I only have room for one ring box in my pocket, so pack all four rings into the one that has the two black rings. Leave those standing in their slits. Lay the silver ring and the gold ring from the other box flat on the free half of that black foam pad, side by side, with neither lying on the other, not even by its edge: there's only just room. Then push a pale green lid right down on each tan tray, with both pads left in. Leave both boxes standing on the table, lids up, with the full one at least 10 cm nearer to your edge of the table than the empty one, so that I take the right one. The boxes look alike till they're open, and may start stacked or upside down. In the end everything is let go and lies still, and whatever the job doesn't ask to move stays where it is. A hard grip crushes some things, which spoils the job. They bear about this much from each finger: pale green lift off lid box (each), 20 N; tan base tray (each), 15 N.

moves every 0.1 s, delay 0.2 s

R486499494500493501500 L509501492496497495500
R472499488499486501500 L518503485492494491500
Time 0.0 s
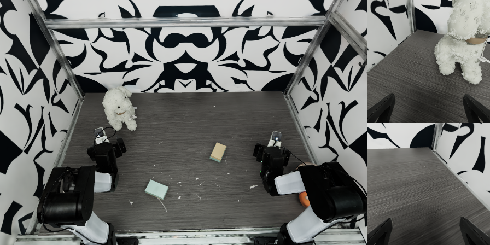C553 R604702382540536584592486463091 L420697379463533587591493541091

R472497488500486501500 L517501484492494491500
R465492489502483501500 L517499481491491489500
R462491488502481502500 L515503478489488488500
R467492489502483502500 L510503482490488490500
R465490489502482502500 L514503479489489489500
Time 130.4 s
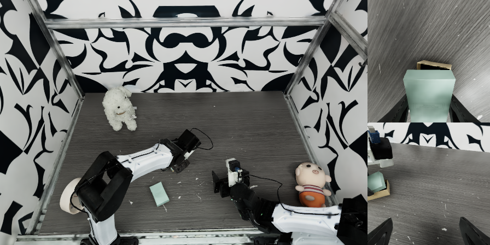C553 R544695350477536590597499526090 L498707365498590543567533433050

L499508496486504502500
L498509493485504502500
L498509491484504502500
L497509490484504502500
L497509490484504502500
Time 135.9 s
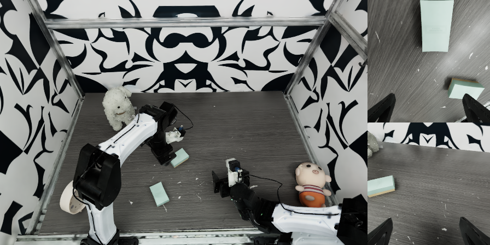C553 R544695350477536590597499526090 L482693362499600502563502422090

hold
hold
hold
hold
hold
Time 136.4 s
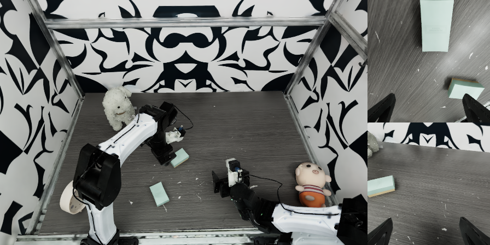C553 R544695350477536590597499526090 L482693362499600502563502422090

hold
hold
hold
hold
hold
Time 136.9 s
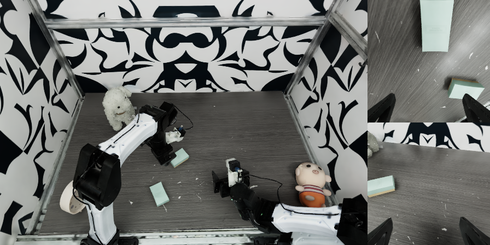C553 R544695350477536590597499526090 L482693362499600502563502422090

done
